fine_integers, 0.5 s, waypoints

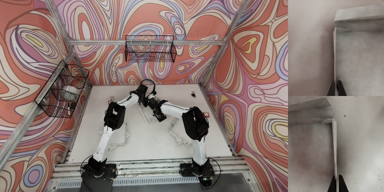R 367 -107 33, 30 -20 -93, -87 -46 -18, 5. L 508 -23 31, 32 -48 -82, -86 -51 -3, 6. Camera -118 37 871, 64 -1 -77, -1 -100 1
36710,-10737,3262,26153,-16203,5670,469,50800,-2299,3125,23899,-13820,7815,573

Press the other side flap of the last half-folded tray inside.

36448,-11151,2146,25711,-16073,5604,0,50345,-2842,2158,23626,-13954,7564,0
